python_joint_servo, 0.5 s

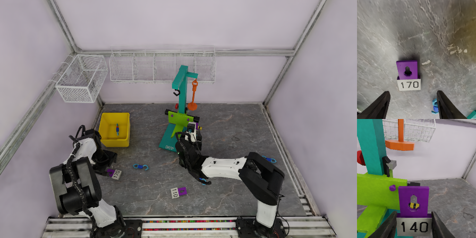R joints 55 110 62 33 69 9, 386 -31 190, 96 -26 -10, -25 -96 9, 46. L joints 21 93 59 -58 6 -52, 254 386 57, 1 -10 -99, 96 -29 4, 67. Camera -102 56 877, 63 -1 -77, -1 -100 1
right.servo_j([0.954, 1.918, 1.075, 0.574, 1.202, 0.160])
right.gripper.move(0.046)
left.servo_j([0.370, 1.624, 1.037, -1.004, 0.099, -0.905])
left.gripper.move(0.067)

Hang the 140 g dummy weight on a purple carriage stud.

right.servo_j([0.975, 2.187, 1.287, 0.980, 1.288, -0.082])
right.gripper.move(0.035)
left.servo_j([0.376, 1.624, 1.020, -1.033, 0.111, -0.913])
left.gripper.move(0.068)
